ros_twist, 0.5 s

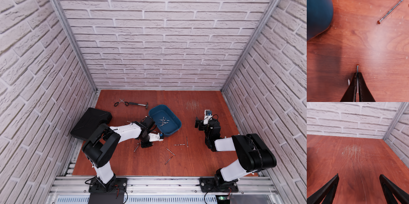R 386 -297 91, 93 -9 -36, -6 -99 10, 89. L 236 81 15, 2 -27 -96, -99 -10 1, 2. Camera -115 71 882, 64 -1 -77, -1 -100 1

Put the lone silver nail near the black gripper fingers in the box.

right_twist: {linear: {x: 0.000, y: 0.000, z: 0.000}, angular: {x: 0.00, y: 0.00, z: 0.00}}
right_gripper: {position: 0.089}
left_twist: {linear: {x: 0.042, y: -0.032, z: 0.192}, angular: {x: 0.00, y: -0.07, z: 0.14}}
left_gripper: {position: 0.001}
